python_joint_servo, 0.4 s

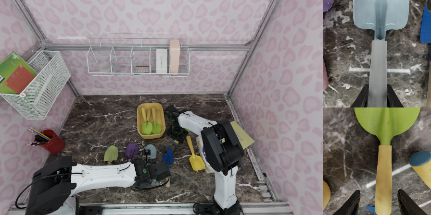R joints 26 115 80 -50 4 58, 355 -148 34, 9 -3 -100, -53 -85 -2, 57. L joints -71 103 63 -44 -17 -71, 152 5 41, 29 0 -96, 1 -100 1, 24. Camera -45 -59 803, 64 -1 -77, -1 -100 0
right.servo_j([0.446, 2.011, 1.402, -0.877, 0.070, 1.010])
right.gripper.move(0.057)
left.servo_j([-1.242, 1.800, 1.107, -0.767, -0.298, -1.233])
left.gripper.move(0.024)

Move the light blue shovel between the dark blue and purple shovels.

right.servo_j([0.447, 2.033, 1.388, -0.873, 0.075, 1.020])
left.servo_j([-1.242, 1.829, 1.087, -0.757, -0.293, -1.234])
left.gripper.move(0.000)
